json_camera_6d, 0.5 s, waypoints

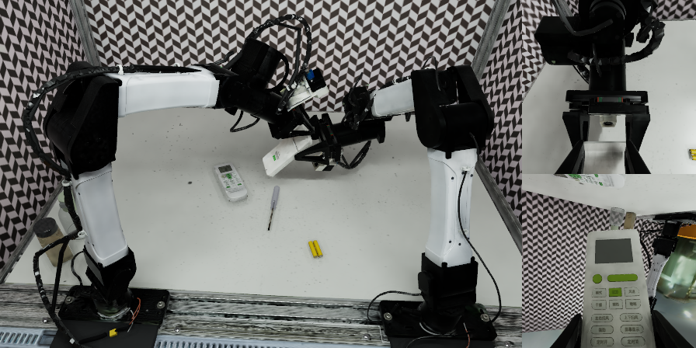R 81 -64 903, -97 24 -2, 21 79 -58, 55. L 98 -107 850, 74 24 62, 22 79 -57, 33. Camera 707, 0 -75 -66
{"right": {"position": [0.081, -0.064, 0.903], "rotation": [0.129, 0.563, 0.816, 0.208, 0.790, -0.577], "gripper": 0.055}, "left": {"position": [0.098, -0.107, 0.850], "rotation": [0.631, -0.558, -0.540, 0.218, 0.795, -0.566], "gripper": 0.033}}

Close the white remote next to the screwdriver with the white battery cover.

{"right": {"position": [0.082, -0.063, 0.904], "rotation": [0.137, 0.561, 0.817, 0.208, 0.790, -0.577], "gripper": 0.013}, "left": {"position": [0.090, -0.086, 0.872], "rotation": [0.648, -0.561, -0.515, 0.230, 0.789, -0.570], "gripper": 0.033}}
